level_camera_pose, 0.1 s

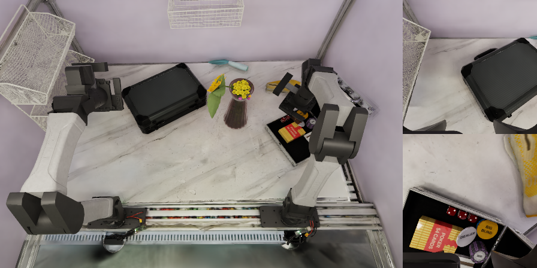R 385 799 518, 2 98 18, 62 -15 77, 74. L -326 657 481, -3 67 74, 100 1 3, 74. Camera 887, -2 88 48, 100 2 0
R596700379502598518562485577074 L418664370497567574600501503074

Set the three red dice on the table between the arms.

R593701382493597524575489565074
